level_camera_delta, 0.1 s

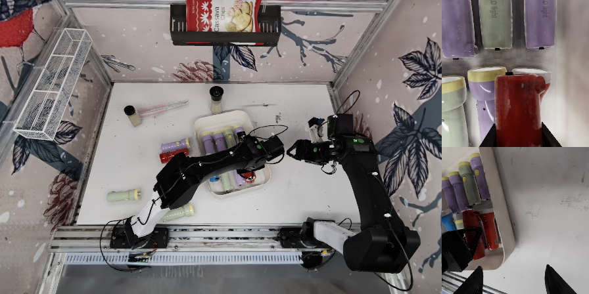R 281 727 350, -40 86 33, 91 42 0, 60. L 114 836 355, -3 95 30, 97 -4 25, 37. Camera 911, 2 89 46, 100 -2 0

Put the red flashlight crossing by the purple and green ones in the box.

R500500500500500500499 L495508500502498506515
